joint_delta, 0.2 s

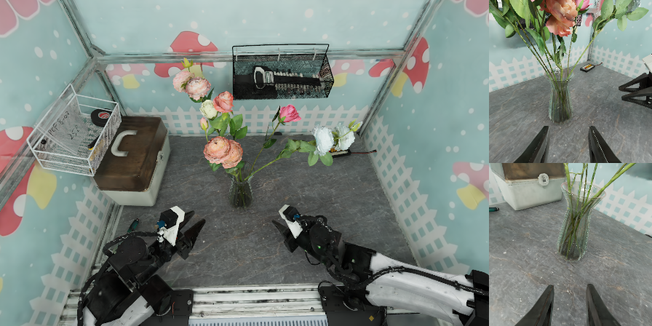R joints 62 45 21 3 20 -1, 197 -73 183, 73 60 -33, 66 -74 13, 32. L joints -40 9 30 -28 -1 0, 160 172 276, 76 -63 -12, -64 -77 1, 35. Camera -126 52 889, 61 -2 -79, -2 -100 1

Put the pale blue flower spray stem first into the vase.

R499500502495501497501 L500500500500500500501
